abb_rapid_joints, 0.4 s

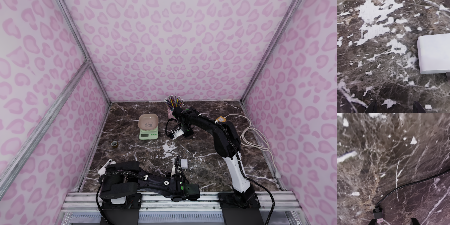R joints 36 130 108 -65 9 -78, 384 -59 55, 13 -9 -99, 91 40 8, 33. L joints -88 101 53 -42 -45 -79, 128 30 58, 69 3 -72, -9 -99 -13, 36. Camera -119 50 885, 64 1 -77, -1 -100 -1
T_ROB_R: MoveAbsJ [35.6,130.2,108.2,-64.6,9.5,-77.9], vmax, fine, tool0;
T_ROB_R: g_MoveTo 33.0;
T_ROB_L: MoveAbsJ [-87.9,100.7,53.5,-42.3,-45.1,-79.1], vmax, fine, tool0;
T_ROB_L: g_MoveTo 36.3;

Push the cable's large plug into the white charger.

T_ROB_R: MoveAbsJ [33.8,130.4,107.1,-69.8,16.1,-78.7], vmax, fine, tool0;
T_ROB_R: g_MoveTo 33.9;
T_ROB_L: MoveAbsJ [-91.9,105.0,60.9,-42.2,-50.3,-85.9], vmax, fine, tool0;
T_ROB_L: g_MoveTo 35.7;
